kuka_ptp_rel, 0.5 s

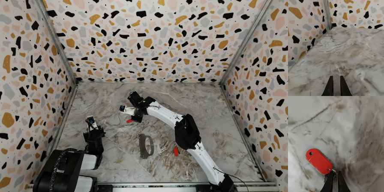R joints 44 149 133 -52 -2 -33, 418 110 20, 25 28 -93, 95 -24 19, 10. L joints -8 80 7 57 -30 -3, 322 347 96, 89 39 -24, 38 -92 -9, 12. Camera -115 75 875, 64 -2 -77, -1 -100 2

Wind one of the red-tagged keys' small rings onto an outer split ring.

R: PTP_REL {A1 -0.02, A2 0.84, A3 1.43, A4 -0.73, A5 -0.02, A6 -0.22}
R: GRIP(0.0)
L: GRIP(11.4)
